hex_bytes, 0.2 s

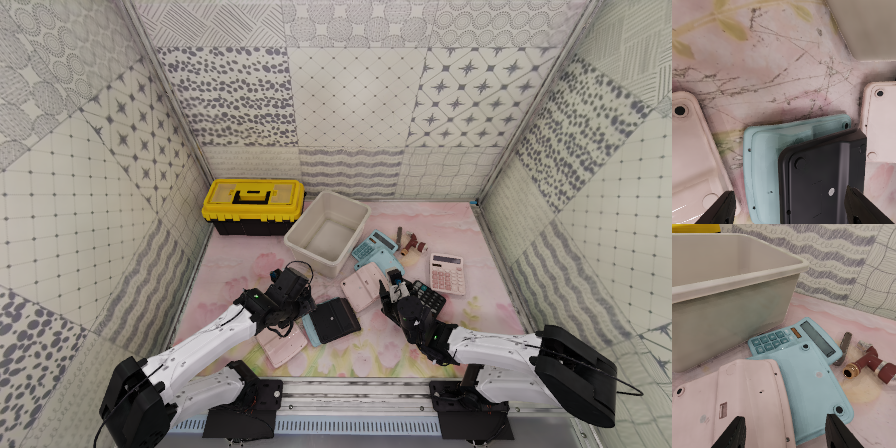R 161 743 389, -21 28 94, 95 -17 26, 49. L -102 777 321, 24 89 39, 84 -39 37, 68. Camera 883, 0 77 64, 100 0 0

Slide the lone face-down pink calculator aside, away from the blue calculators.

7D65C36758DC84A58E7A46266AD7D19F76F271C43F
